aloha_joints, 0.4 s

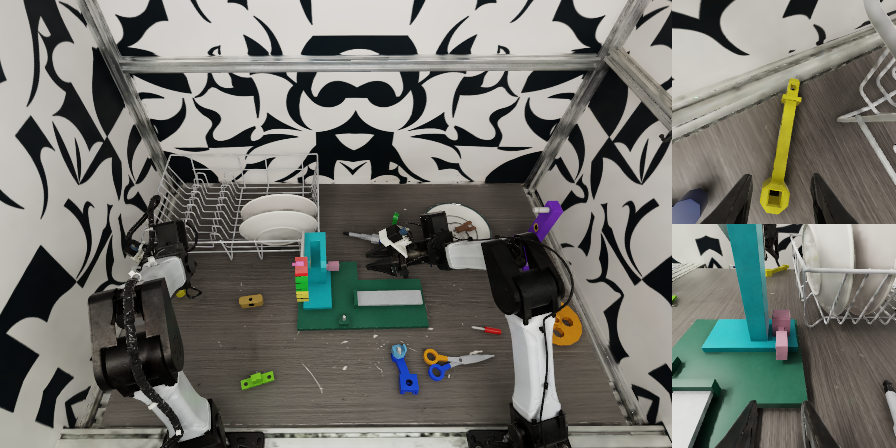R joints 15 131 77 7 -70 -45, 419 -32 62, -1 96 -26, 100 1 0, 31. L joints 17 98 56 -15 -21 -43, 369 473 62, 36 48 -80, 88 -45 13, 41. Camera -125 73 887, 63 -2 -78, -1 -100 1
[0.303, 1.716, 0.983, -0.262, -0.371, -0.751, 0.45, 0.268, 2.285, 1.340, 0.120, -1.215, -0.788, 0.35]

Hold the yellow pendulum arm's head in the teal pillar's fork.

[0.310, 1.745, 0.978, -0.213, -0.356, -0.732, 0.51, 0.268, 2.285, 1.340, 0.120, -1.215, -0.788, 0.35]
